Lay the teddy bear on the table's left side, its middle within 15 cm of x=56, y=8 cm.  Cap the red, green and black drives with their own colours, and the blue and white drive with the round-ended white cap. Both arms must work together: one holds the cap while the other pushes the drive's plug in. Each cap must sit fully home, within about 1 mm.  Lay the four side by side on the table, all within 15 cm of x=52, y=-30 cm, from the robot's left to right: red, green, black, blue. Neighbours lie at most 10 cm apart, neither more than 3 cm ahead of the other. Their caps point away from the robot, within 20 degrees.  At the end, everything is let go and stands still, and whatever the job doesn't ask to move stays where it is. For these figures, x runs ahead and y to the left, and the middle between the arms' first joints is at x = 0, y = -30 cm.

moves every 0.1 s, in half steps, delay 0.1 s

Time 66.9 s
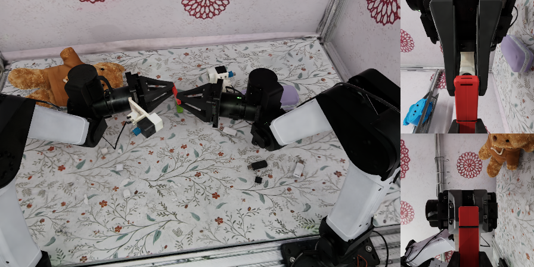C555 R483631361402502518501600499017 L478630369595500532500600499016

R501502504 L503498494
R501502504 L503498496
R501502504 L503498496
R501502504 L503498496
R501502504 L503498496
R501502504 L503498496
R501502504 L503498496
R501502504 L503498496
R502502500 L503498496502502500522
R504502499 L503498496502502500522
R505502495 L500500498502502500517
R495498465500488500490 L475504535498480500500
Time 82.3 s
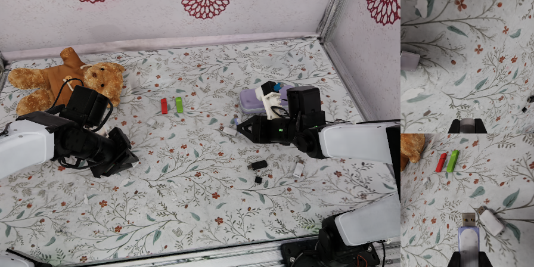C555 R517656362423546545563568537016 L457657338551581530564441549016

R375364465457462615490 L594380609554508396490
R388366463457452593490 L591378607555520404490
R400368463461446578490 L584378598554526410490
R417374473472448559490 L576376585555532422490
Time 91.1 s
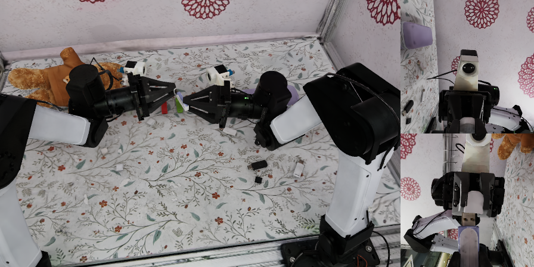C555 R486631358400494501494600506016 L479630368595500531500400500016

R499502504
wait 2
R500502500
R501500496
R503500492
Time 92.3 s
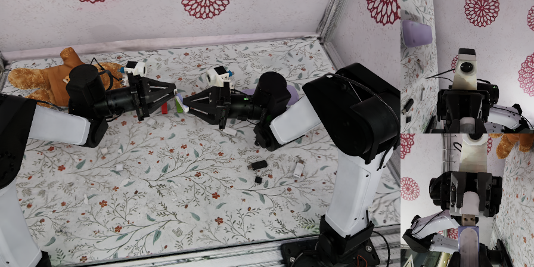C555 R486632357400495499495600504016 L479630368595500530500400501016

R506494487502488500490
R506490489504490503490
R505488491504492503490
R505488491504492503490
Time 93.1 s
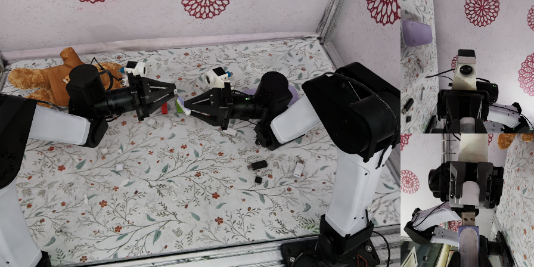C555 R487631356400494493494600505016 L479630368595500530500400501016

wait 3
R497498506500504500490
R495498509500506500490
R492498511500510500490
R490498515500512502490
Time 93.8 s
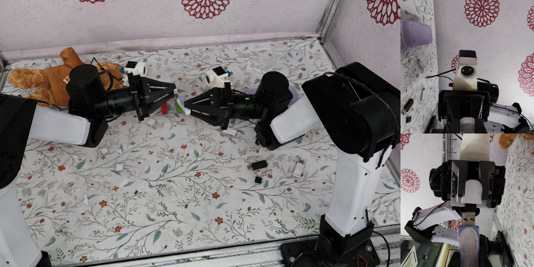C555 R487631356400494494494600505016 L479630368595500530500400501016

R490498517500514502490
R490500517500514502490
R490500513500512500490
R493502509500508500490
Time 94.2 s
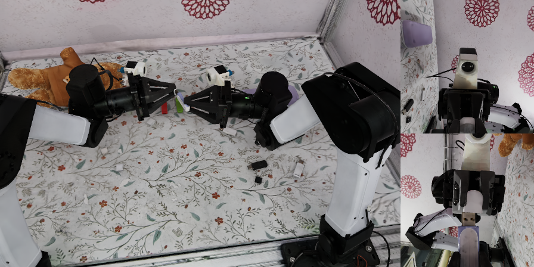C555 R486631358400493499493600505016 L479630368595500531500400501016

R495502507500506500490
R495502505
R495502505
R495502505
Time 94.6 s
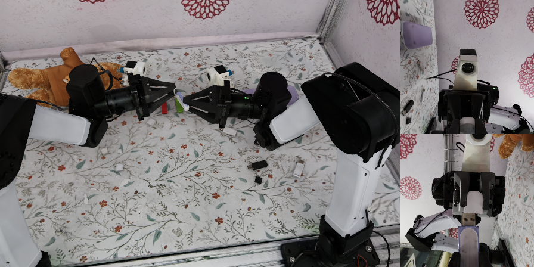C555 R486631358400493500493600505016 L479630368595500531500400501016

R495502505
R497502506
R499502506
R499502504
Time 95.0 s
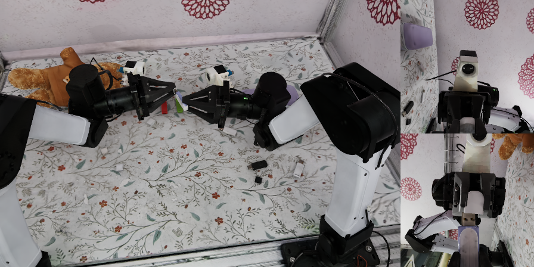C555 R486631358400493501493600505016 L479630369595500532500400501016

R499502504
R499502504
hold
hold
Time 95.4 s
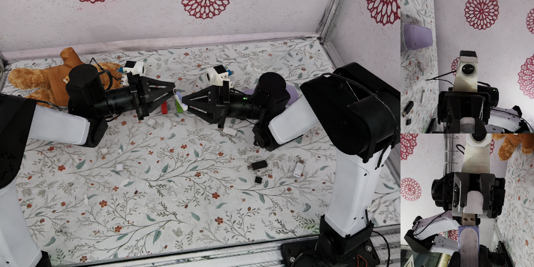C555 R486631358400493501493600505016 L478630369595500532500400501016

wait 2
R503500504
R505500505
R507500505
R508500503
R505502505500502498490
R505506505
R503508506501504496490
R503508506
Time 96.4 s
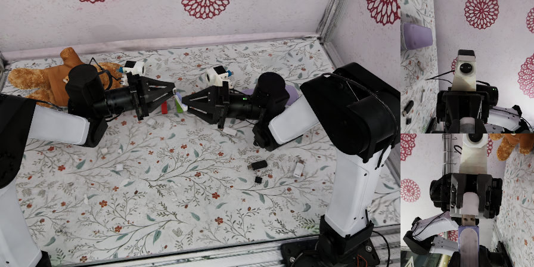C555 R486632359400494502494600505016 L478630368595500531500400501016

R503508506
R503506506
R503504506
R503504506
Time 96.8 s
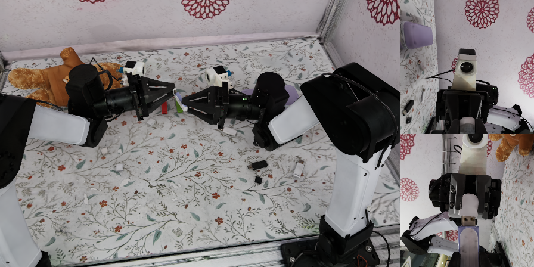C555 R485632359400494502494600507016 L478630368595500531500400501016

R503504506
R503504506
R503504504
R503504504
R503504504
R503504504
R503504504
R503504504
R503504504
R503502504
R503502504
R503502504
R503502504
R504502503
R504502503
R502502502
R502502502
R502502502
R502502502
R498500502499500496490
R494496499
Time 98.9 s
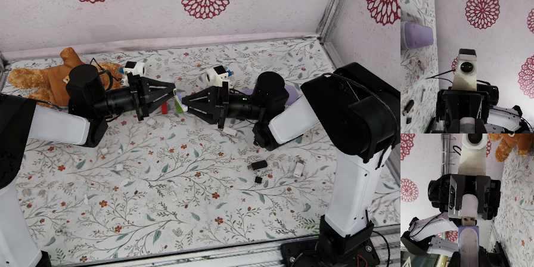C555 R486632359400495502495600506016 L479631368595500531500400501016

R490494499499498494490
R486492498501496492490
R486492498503496494490
R486494496504496497490
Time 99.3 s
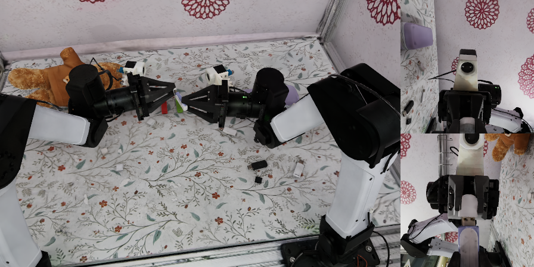C555 R485631359400499502499600504016 L478630369595500532500400500016

R486496496504496499490
R487496494
R488498496504500501490
R490498497502504500490
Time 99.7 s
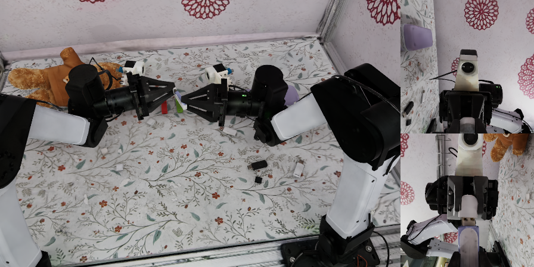C555 R485631359400499502499600504016 L478630369595500532500400500016

R492500497502508500490
R494502497500512500490 L503502496
R498502498500516500490 L503502496
R500504500500516500490 L503500496
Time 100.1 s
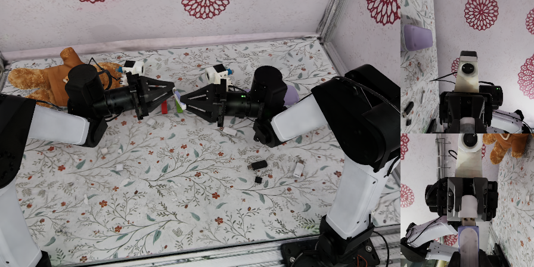C555 R485631359400500506500600504016 L478630369595500532500400500016

R500504502500516500490
R497504506498516500490
R495502509496516499490
R492500513494518499490
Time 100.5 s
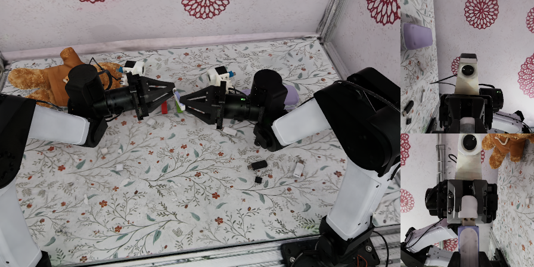C555 R484631359401500511500600503016 L478630369595500531500400500016

R490500515494518499490
R489498519492520499490
R489498519494522499490 L504502497
R487500519496524499490 L505502495
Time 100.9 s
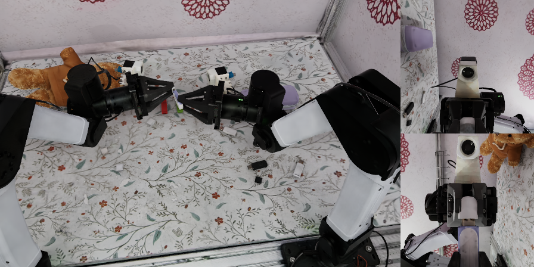C555 R483631360401501516502600501016 L478630369594500533500400500016

R491500519496516499490 L507500493
R495500520498510502490 L509500491
R500500518498502502490 L509500491
R499500520500500502490 L509500491
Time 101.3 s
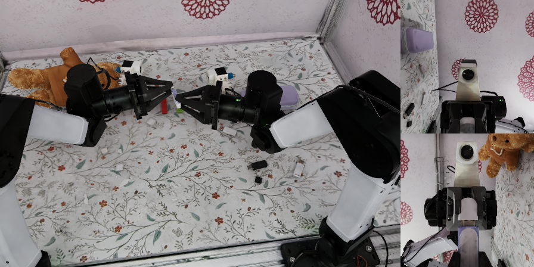C555 R482631360402502519502600500016 L477630370594500534500400501016

R495500520500508502490 L509500491
R490498517500516502490 L507500493
R495498520500506502490 L507500493
R501500522500492500490 L507500491
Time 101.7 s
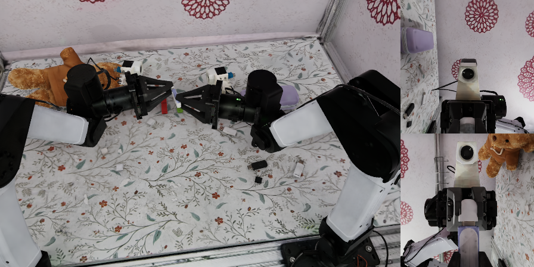C555 R482631361402502519502600499016 L477630370594500534500400501016

R499498520500496502490 L507500491
R496498518500506502490 L507500491
R494500517500510502490 L508500489
R496500518500510502490 L508500489
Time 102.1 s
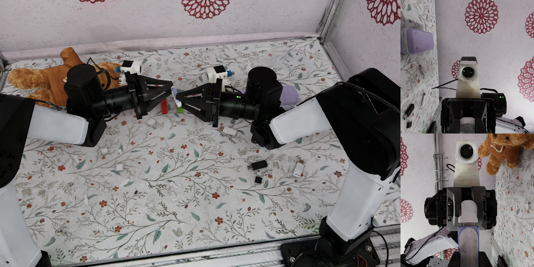C555 R483631361401502516502600499016 L477630370594500534500400501016

R496500518500510502490 L507500491
R496500516500510502490 L507500491
R496500516500510502490 L507500491
R494500515500510502490 L507500491
R494500515502510502490 L505500493
R494500513502510502490 L505500493
R494500513502508502490 L505500493
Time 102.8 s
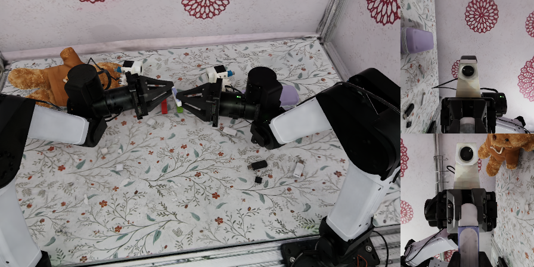C555 R483631362401502517502600499016 L478630370594500534500400501016

R494500513502508502490 L505500493
R494500513502508502490 L503500494
R494500513502508502490 L503498494
R494500513502508502490 L503500494
R494500513502508502490 L503500494
R494500513502508502490 L503500494
R494500513502508502490 L503500494
R494500513502508502490 L503500494
R494500513502508502490 L503500494
R495500509502508502490 L503500494500504500522
R497500508502508502490 L503500494500504500522
R497498504502508502490 L503500494500502500518
R492488481505496505490 L487502521498488500500
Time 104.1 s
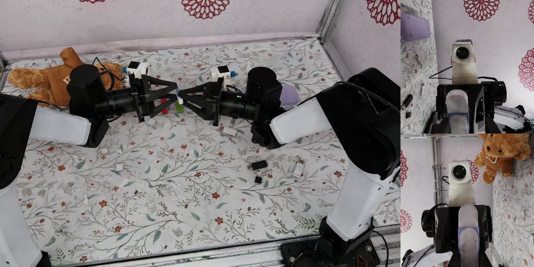C555 R485633367404505527504600496016 L482630364598500522500400499036

R487486462507486505490 L469502536498478500500
R488480454509480507490 L464504540496474499500
R496476451511478506490 L453504532496474501500
R507472450513478506490 L444506525496474501500
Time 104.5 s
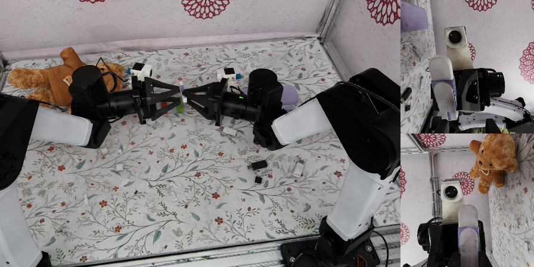C555 R487636368405508532506600492016 L481630363598500521500400500037

R514486468517490492490 L458512500490472511500
R514496484523500479490 L477520479485470518500
R509520505528510453490 L504536454479468538500
R509544525529516433490 L521554444477466553500
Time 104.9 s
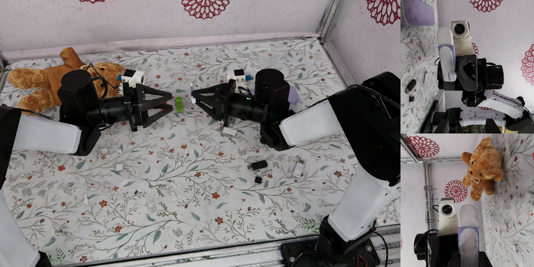C555 R493639371411518541517598493016 L479630355597506524505400503037

R508558543528514411490 L528578437476470574500
R509560556528508399490 L521602436478470590500
R505564553523494386490 L511622435484476609500
R508580547514484377490 L507620434494482620500
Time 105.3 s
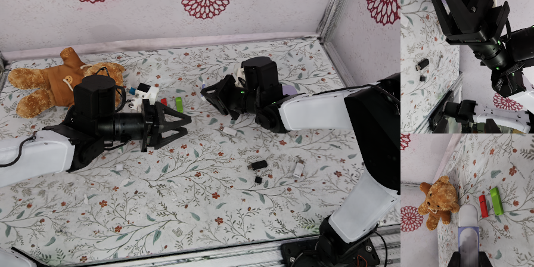C555 R499647383437551558560580495016 L491633337591535522535407508037

R509594538504476379490 L496612435509494628500
R511594526497470385490 L485608433521502634500
R504582517493464402490 L469602443529508631500
R496566514491462418490 L460602454536512628500
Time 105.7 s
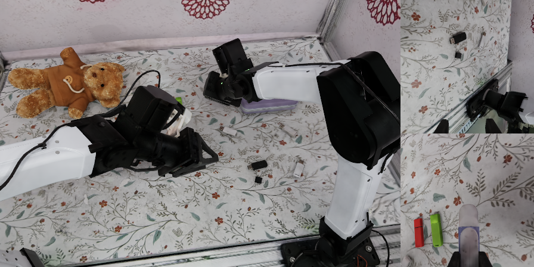C555 R505661393477580555596529498016 L503641320566573516575434493037

R485554506492464440490 L445590471537512616500
R476544501493468459490 L442570484539514604500
R463538493497474479490 L441548504537510584500
R451532491499478496490 L444534515535508569500
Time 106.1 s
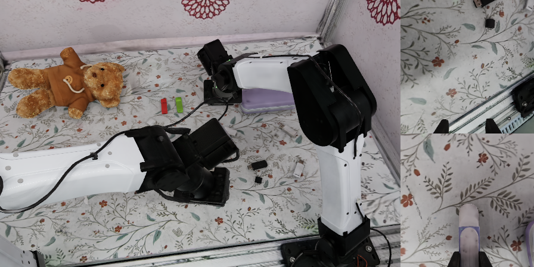C555 R510670395500587549600497506016 L505650309535592517592470473037

R442524494501480508490 L444524527529500552500
R438520496502482514490 L447516535525496542500
R436518498502482516490 L452510540522492531500
R436518496502484516490 L456508541519492527500
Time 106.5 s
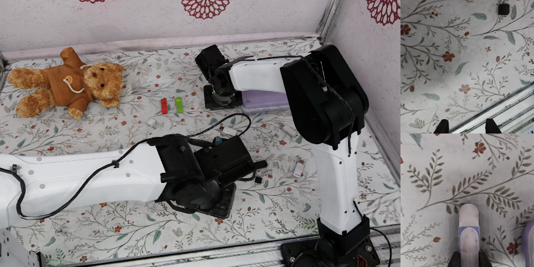C555 R511672395503587549599493507016 L503652307525595521593483467037

R436516494502484516490 L461508539519490525500
R436512494502484518490 L463508537517490522500
R436510494502484518490 L467506534517492520500
R437510492502484518490 L472502529514494516500
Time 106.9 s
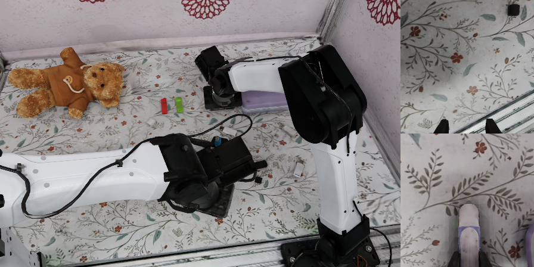C555 R511673396503587549599492507016 L501653309519595523594489468037

R437510492502484518490 L481498524513494510500
R442508492500486516490 L487498521509496505500
R454506496500488516490 L492498515508496503500
R472500500498492512490 L497498510
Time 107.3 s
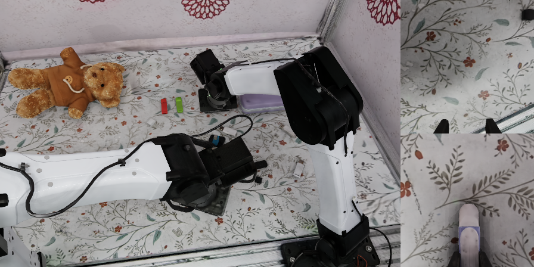C555 R505674395497587550599496512016 L499653311514595528595495469037

R486500500499496508490 L499500504
R494500499
hold
hold
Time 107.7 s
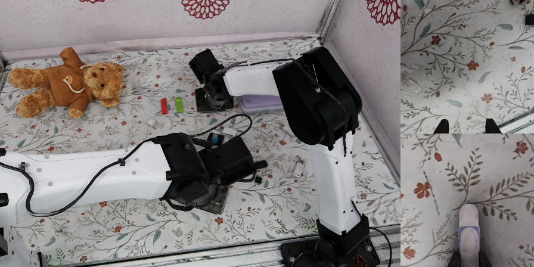C555 R503674395493587549599500514016 L498653312513595530595496469037

hold
hold
R504500501500502500522
R502500500500502498522
R502500500500500500517
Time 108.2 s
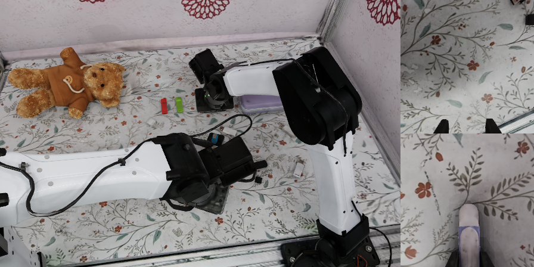C555 R503674395493587549599500515036 L498653312513595530595496469037

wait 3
R500494498
R501490496
R501474494
R503458490
R508440487498500498500
R510420485501498496500
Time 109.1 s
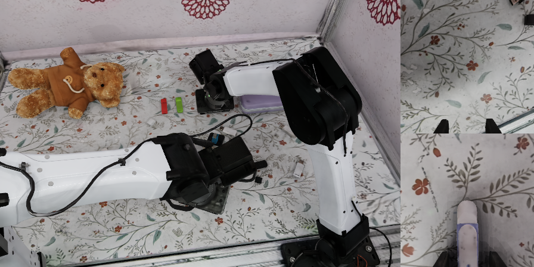C555 R504675393494588547599499514036 L499653312514595530595496469037

R529410478495486489500
R546410472490474483500
R576424456479454475500
R605442441468442470500
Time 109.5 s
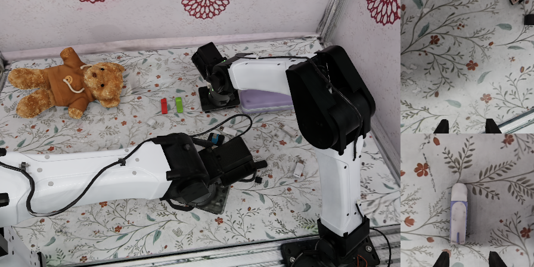C555 R509666389497591542597492525036 L499653311514595529595496470037

R622454429459430472500 L509502505
R626466414453422476500 L519504513
R624474401451414486500 L549510529
R621478395450412495500 L571512542
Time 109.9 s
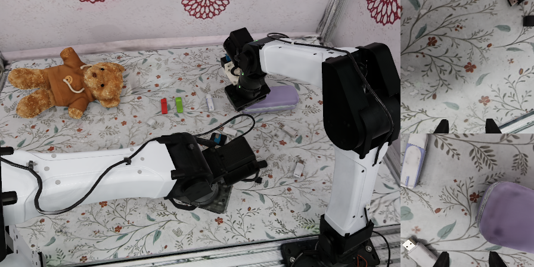C555 R530662382500597523583488554036 L502654313513595529595496470037

R615474394454410510500 L592516552
R611472396461410523500 L596520555
R607470395469412534500 L594520553
R601468394474412543500 L586522552
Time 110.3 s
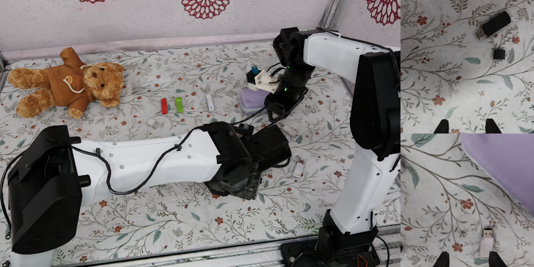C555 R552660371490600502559505580036 L520658323516594530595493471037

R588466399485418551500 L569520541497504506500
R577466405493422556500 L554518533497504508500
R558466411501430555500 L530514520497504510500
R545466421505438551500 L515512512497504510500
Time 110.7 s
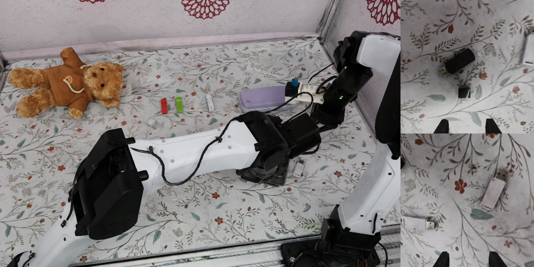C555 R572658360472596491530518594036 L534660330517594531595492471037

R525470433506450545500 L496510503496504512500
R514472441507458541500 L488508498497504510500
R498476453503468535500 L486508498497504508500
R489480462500478530500 L488506498499504508500
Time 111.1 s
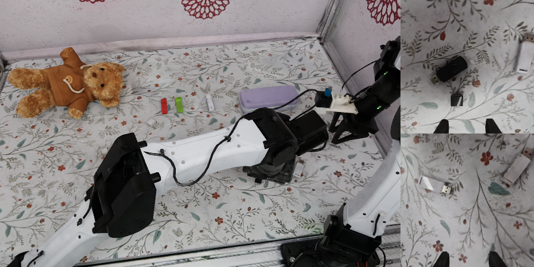C555 R581657354460591490508514599036 L535661331516594530596493471037

R482480471497486524500 L490506499499504506500
R479480477493492519500 L490506499499504506500
R477480479492496515500 L494506501
R478480481492500513500 L494504501
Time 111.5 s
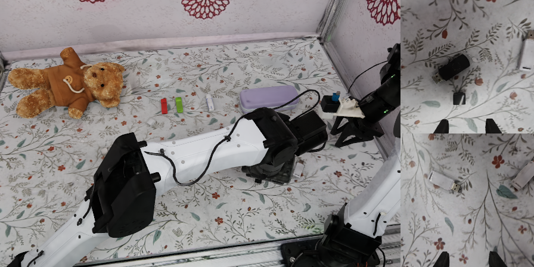C555 R581657353457590489502513599036 L534661331514595529595495470037

R480478481492500513500 L496504501
R480478481492502513500
R482480484492502511500
R487484488495502507500
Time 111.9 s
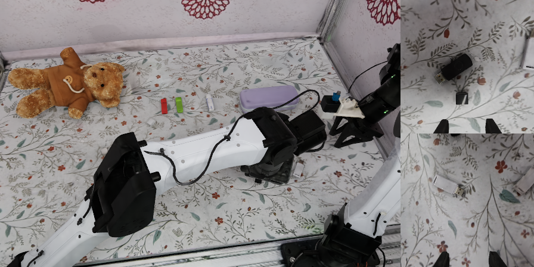C555 R579656352454588487501515599036 L534661331514595529595496470037

R493488493497500506500
R497492496
R500496498
hold
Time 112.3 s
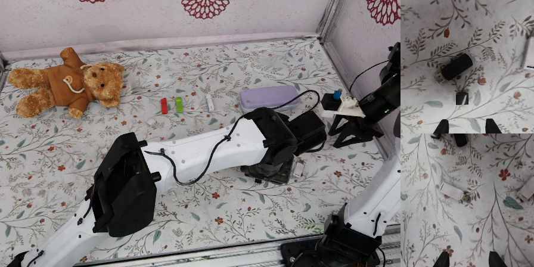C555 R578654351452586486501516599036 L534661331513595529595496470037

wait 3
L500506500498500502500
L500510502
L501524506493500505500
L499534510489500509500
